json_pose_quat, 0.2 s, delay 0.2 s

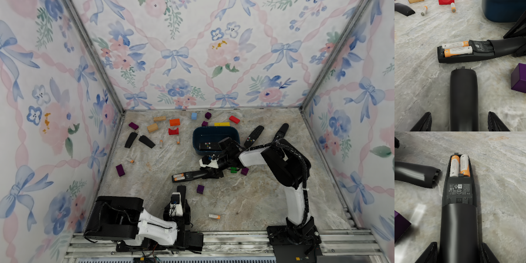R 284 45 17, -14 85 -50, 99 17 0, 39. L 138 159 39, 90 -2 -43, -3 -100 -2, 59. Camera -118 68 882, 61 0 -80, -3 -100 -2
{"right": {"position": [0.284, 0.045, 0.017], "rotation": [0.379, -0.559, -0.663, -0.322], "gripper": 0.039}, "left": {"position": [0.138, 0.159, 0.039], "rotation": [0.001, -0.846, 0.019, -0.534], "gripper": 0.059}}

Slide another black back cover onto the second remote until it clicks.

{"right": {"position": [0.284, 0.044, 0.017], "gripper": 0.000}, "left": {"position": [0.149, 0.153, 0.024], "rotation": [-0.012, -0.843, 0.015, -0.538], "gripper": 0.060}}
